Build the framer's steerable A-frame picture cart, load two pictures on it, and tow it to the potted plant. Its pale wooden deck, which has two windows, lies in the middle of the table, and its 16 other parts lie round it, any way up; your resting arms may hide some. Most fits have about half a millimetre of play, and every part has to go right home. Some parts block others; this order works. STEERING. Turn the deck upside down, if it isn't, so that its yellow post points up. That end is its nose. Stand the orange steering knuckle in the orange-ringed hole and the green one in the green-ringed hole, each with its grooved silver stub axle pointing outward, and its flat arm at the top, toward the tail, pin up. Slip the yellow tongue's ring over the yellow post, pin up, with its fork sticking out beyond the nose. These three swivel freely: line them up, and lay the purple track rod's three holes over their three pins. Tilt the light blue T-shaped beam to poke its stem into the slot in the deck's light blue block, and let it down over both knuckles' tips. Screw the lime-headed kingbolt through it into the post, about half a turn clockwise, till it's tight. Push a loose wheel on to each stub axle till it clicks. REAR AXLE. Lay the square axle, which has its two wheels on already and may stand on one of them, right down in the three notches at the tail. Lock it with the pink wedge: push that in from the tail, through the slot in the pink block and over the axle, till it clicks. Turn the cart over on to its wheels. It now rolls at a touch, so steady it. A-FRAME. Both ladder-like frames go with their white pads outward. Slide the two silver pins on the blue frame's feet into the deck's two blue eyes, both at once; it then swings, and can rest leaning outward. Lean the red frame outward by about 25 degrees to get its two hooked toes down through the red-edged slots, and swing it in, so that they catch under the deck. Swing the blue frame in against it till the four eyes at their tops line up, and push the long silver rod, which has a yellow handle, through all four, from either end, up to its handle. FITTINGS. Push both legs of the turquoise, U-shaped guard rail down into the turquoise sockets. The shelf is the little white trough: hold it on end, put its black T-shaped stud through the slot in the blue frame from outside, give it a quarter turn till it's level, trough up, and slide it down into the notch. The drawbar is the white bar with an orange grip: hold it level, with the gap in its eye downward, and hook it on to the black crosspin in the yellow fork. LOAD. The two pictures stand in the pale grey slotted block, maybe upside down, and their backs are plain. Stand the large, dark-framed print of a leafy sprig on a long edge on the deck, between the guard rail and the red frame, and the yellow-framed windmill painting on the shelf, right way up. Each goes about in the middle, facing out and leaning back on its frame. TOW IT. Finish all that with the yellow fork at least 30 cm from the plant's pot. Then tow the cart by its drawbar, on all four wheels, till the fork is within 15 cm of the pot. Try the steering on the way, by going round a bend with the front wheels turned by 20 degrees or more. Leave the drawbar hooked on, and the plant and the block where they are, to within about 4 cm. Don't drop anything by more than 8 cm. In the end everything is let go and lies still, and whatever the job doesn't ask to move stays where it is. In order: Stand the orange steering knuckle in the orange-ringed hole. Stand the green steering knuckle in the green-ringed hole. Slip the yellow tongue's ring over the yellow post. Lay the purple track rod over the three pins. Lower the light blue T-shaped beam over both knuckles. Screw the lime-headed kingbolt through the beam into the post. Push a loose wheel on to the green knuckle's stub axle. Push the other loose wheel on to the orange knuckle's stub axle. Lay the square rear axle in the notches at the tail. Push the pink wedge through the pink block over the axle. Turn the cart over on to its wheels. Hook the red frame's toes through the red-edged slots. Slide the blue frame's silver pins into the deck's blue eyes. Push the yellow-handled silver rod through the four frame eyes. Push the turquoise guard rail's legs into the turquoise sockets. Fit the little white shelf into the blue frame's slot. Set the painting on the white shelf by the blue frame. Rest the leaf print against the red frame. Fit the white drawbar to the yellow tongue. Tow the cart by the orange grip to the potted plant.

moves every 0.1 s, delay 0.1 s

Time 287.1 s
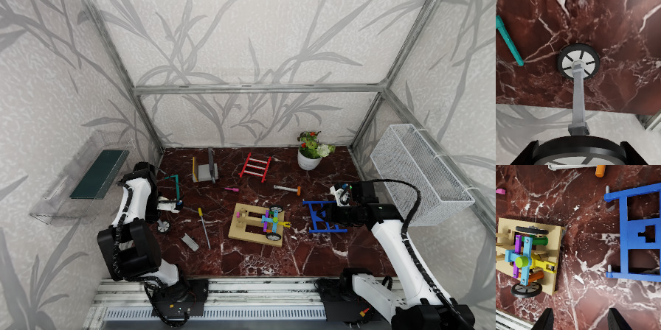C550 R566682338458583537589546497042 L400687343475597497513500401063

L544464516518478489490
L563473519521471481490
L570479521522466476490
R491494511510491495500 L570482524520462472490
R482488521520482491500 L571482528518460469490
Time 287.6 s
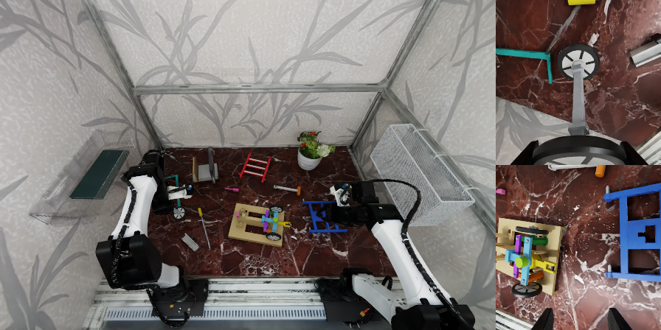C550 R566682338458583537589546498042 L417678348489599512537516408063

R476486530529476486500 L572483531515460466490
R476486535534474484500 L572482534513461463490
R477488539536475483495 L573482535509462461490
R477487541538475482495 L575481536506463459490
R475488544540476481500 L576483536501465458490
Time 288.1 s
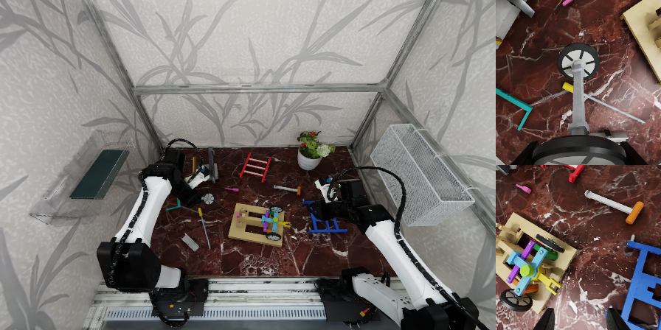C550 R557679347455575550588527538039 L444675355518595525576503435063

R475490545541477481500 L578485537496468456490
R474491545542478481495 L578489538490471456490
R473489546544479481495 L578492538485474456490
R471488547546479481495 L579492537481477457490
R470487547547480482500 L580488538479479457490
